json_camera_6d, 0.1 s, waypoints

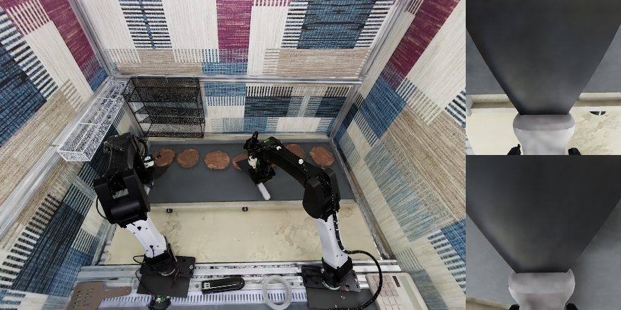R 122 127 897, 0 64 77, 93 -28 23, 31. L -363 134 826, 2 74 67, 100 -3 0, 31. Camera 865, 1 -63 -77
{"right": {"position": [0.122, 0.127, 0.897], "rotation": [-0.356, -0.716, 0.600, 0.934, -0.276, 0.226], "gripper": 0.031}, "left": {"position": [-0.363, 0.134, 0.826], "rotation": [-0.023, -0.668, 0.744, 1.000, -0.031, 0.003], "gripper": 0.031}}

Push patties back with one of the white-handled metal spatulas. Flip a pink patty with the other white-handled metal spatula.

{"right": {"position": [0.121, 0.118, 0.883], "rotation": [-0.355, -0.734, 0.579, 0.935, -0.271, 0.229], "gripper": 0.000}, "left": {"position": [-0.366, 0.135, 0.816], "rotation": [-0.017, -0.669, 0.743, 1.000, -0.007, 0.016], "gripper": 0.000}}
